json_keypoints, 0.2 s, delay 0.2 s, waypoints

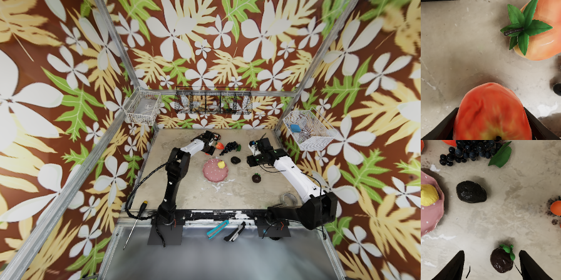R 303 -216 165, 41 12 -90, 29 -96 0, 65. L 468 75 35, 34 -17 -92, -44 -90 0, 66. Camera -114 60 885, 63 0 -77, 0 -100 0
{"right": {"points": [254.4, -230.8, 273.8, 290.8, -175.2, 165.1, 316.0, -256.9, 165.4]}, "left": {"points": [426.7, 94.6, 146.1, 449.1, 36.0, 35.1, 486.7, 113.6, 35.2]}}

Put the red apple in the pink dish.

{"right": {"points": [181.5, -264.2, 245.0, 223.8, -212.2, 136.6, 231.7, -297.6, 132.7]}, "left": {"points": [397.6, 101.6, 204.9, 419.3, 58.2, 92.8, 445.9, 94.5, 92.9]}}
